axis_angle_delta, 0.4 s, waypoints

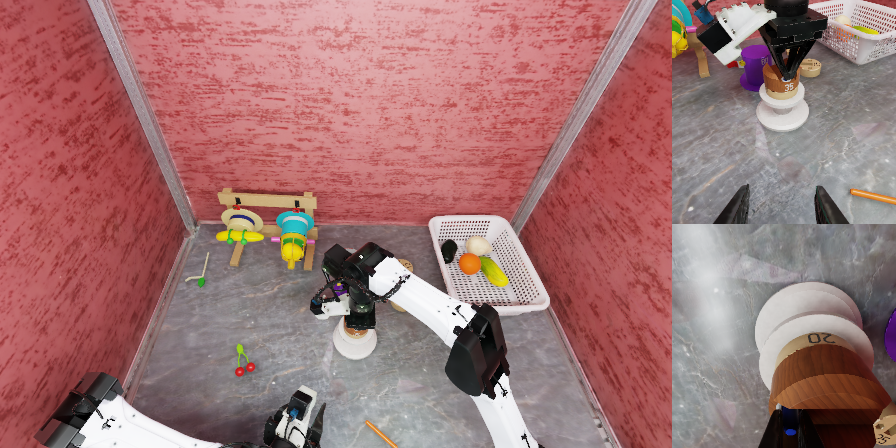R 301 9 121, -1 0 -100, 100 -3 -1, 8. L 103 109 172, 85 -39 -35, -42 -91 -1, 36. Camera -97 72 888, 69 0 -72, 1 -100 2

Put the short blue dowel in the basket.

right position: 0.0 0.0 2.0; rotation: -0.19 -0.98 0.00 0.6; gripper: 0.0
left position: 0.0 0.0 0.0; gripper: 3.6
